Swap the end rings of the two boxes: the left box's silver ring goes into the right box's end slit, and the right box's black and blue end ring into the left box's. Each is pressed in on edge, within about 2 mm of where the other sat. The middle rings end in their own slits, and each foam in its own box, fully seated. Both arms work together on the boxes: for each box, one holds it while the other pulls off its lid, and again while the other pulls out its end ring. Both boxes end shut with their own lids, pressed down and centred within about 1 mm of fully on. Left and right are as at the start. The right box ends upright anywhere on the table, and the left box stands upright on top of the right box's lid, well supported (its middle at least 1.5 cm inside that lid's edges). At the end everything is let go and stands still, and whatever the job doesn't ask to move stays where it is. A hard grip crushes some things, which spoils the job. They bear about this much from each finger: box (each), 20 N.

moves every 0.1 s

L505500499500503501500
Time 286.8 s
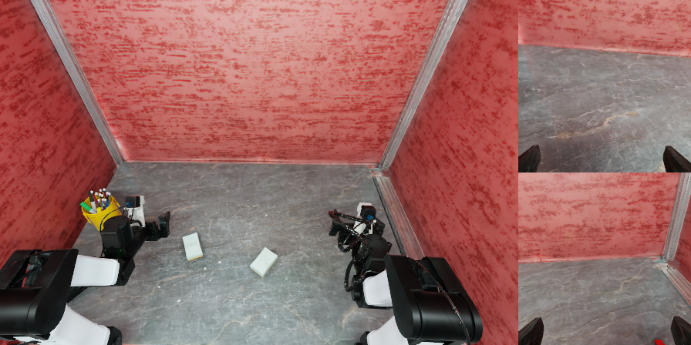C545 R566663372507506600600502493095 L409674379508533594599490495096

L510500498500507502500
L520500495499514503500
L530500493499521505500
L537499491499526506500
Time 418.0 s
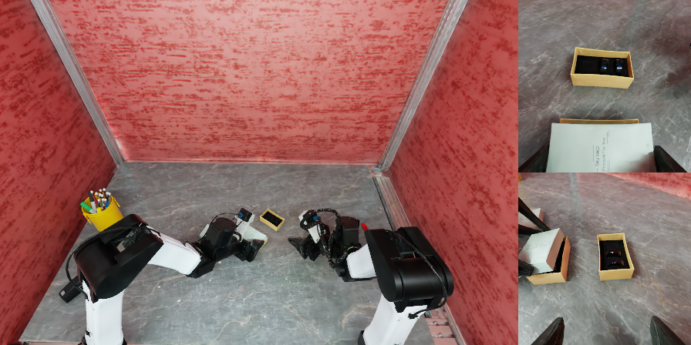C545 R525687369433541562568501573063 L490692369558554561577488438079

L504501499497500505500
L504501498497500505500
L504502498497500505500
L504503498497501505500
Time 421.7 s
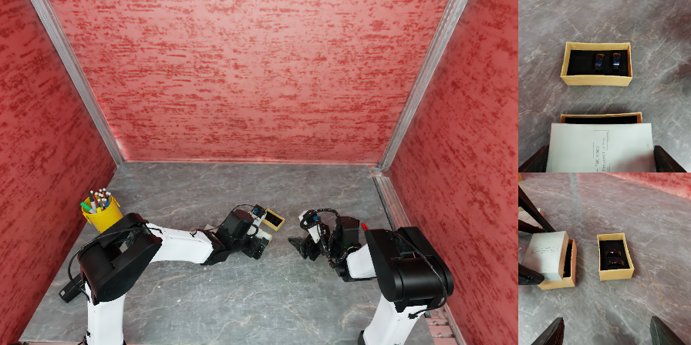C545 R525687369433541562568501573063 L494692370545568558579500439079

L504468504506500494500
L505468504506500493500
L505468504506500493500
L505468505506500493500
L505468505507500493500
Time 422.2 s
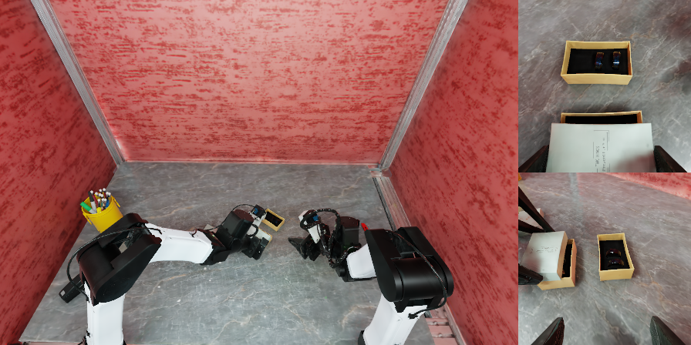C545 R525687369433541562568501573063 L494692369545569558579500439079

L505468505507500493500
L506469505507500493500
L505475505506500494500
L504484504504500495500
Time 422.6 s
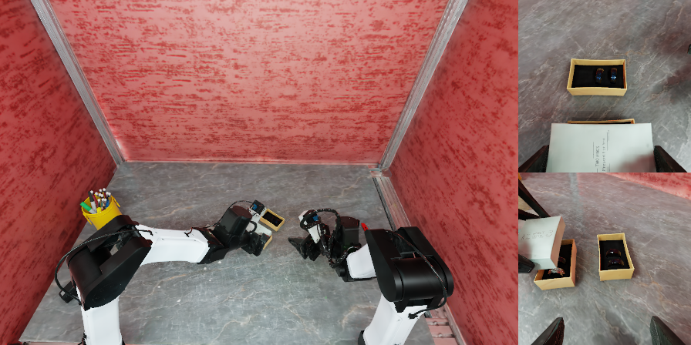C545 R525687369433541562568501573063 L495684370548563561579499438079

L503493503502499497500
L502499502
hold
hold
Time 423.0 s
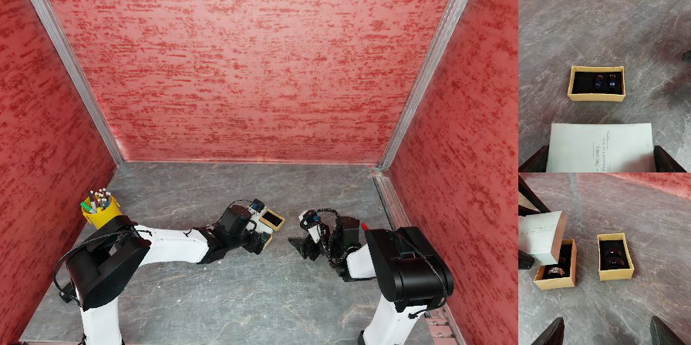C545 R525687369433541562568501573063 L495683371549562561579499438079

hold
L495501498501500497500
L491501496502500494500
L481499492504499488500
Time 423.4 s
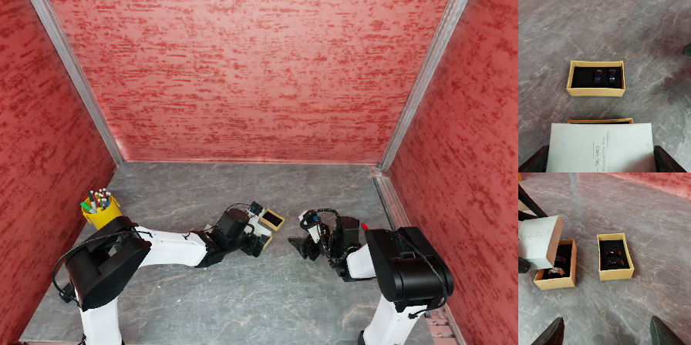C545 R525687369433541562568501573063 L493686368550561561578498438079

L479492493506499484500
L483484499507499483500
L489479504508499483500
L494478504508500483500
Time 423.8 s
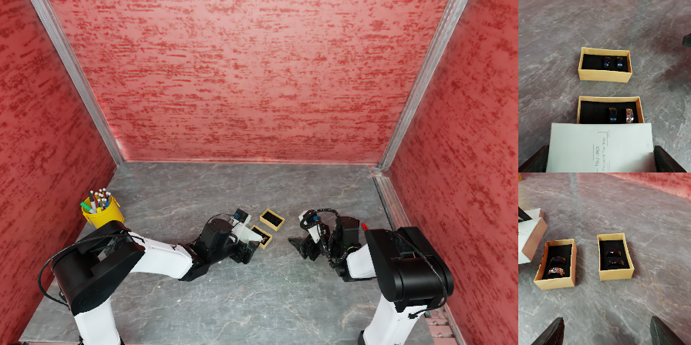C545 R525687369433541562568501573063 L486687365556553564578491439079

L496482503507500486500
L501489504505500490500
L506492506504500493500
L507497506503500495500
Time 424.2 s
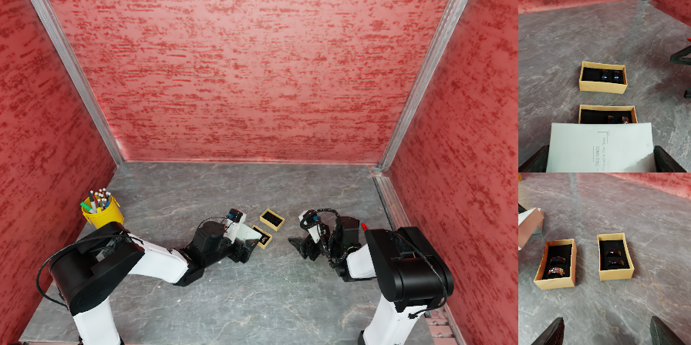C545 R525687369433541562568501573063 L486683366561543567577486438079

L506504505
L505511504
L505513505
L505510505
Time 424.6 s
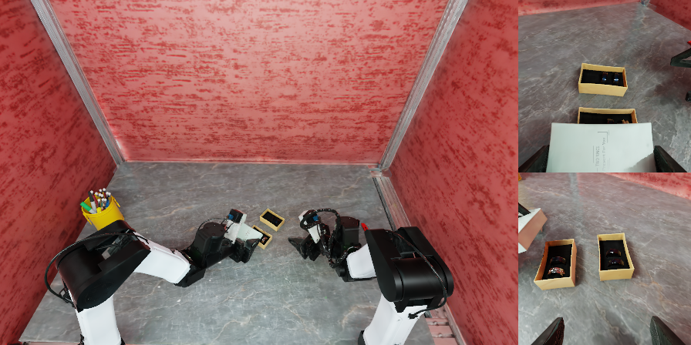C545 R525687369433541562568501573063 L487685366561543566577486438079

L506507504
L506504505
L506503505
L505503506
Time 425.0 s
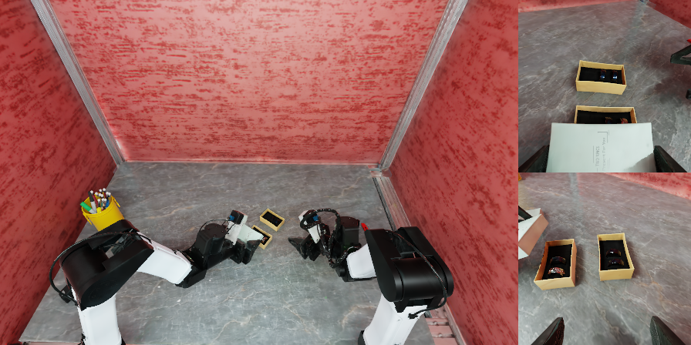C545 R525687369433541562568501573063 L487686366561543566577486438079

L504503506
L504502505
L504502505
L503502504
